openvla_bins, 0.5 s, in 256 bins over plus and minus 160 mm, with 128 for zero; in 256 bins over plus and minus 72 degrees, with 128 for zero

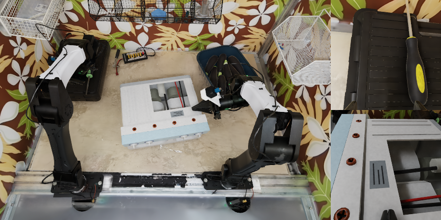R 118 -5 748, -93 20 30, -5 -89 45, 0. L -423 -151 867, -66 26 70, -1 -94 34, 55. Camera 834, 1 -48 -88

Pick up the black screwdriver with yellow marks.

128 128 128 128 128 128 0 120 105 146 128 128 128 154
